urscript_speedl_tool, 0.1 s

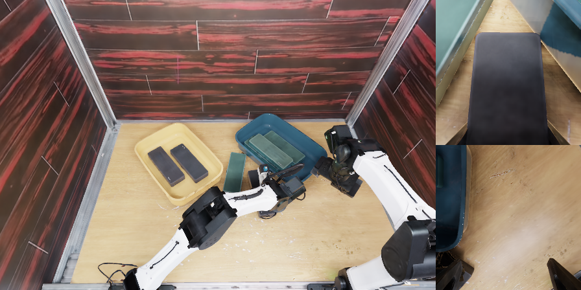R 374 730 430, 17 97 19, 75 0 -66, 92. L 167 878 477, -10 77 63, 99 1 16, 68. Camera 896, 0 78 63, 100 0 0

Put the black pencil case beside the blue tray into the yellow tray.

speedl(in_tool([0.000, 0.000, 0.000, 0.00, 0.00, 0.00]), a=5) # right
rq_move(7) # right
speedl(in_tool([0.040, -0.033, -0.071, 0.00, 0.00, 0.00]), a=5) # left
rq_move(105) # left
